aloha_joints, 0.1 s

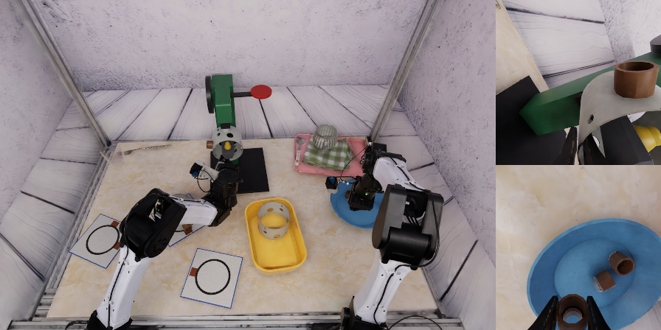R joints -14 110 82 -58 -6 -82, 372 -395 77, 13 4 -99, 91 -40 10, 26. L joints -39 134 79 48 -45 -73, 533 40 137, 99 12 -4, 8 -38 92, 5. Camera -133 -49 875, 65 0 -76, -2 -100 -2
[-0.681, 2.346, 1.384, 0.834, -0.784, -1.280, 0.05, -0.253, 1.916, 1.438, -1.008, -0.109, -1.435, 0.30]

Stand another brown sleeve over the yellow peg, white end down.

[-0.704, 2.369, 1.397, 0.820, -0.784, -1.559, 0.00, -0.222, 1.659, 1.295, -0.779, -0.372, -1.183, 0.13]
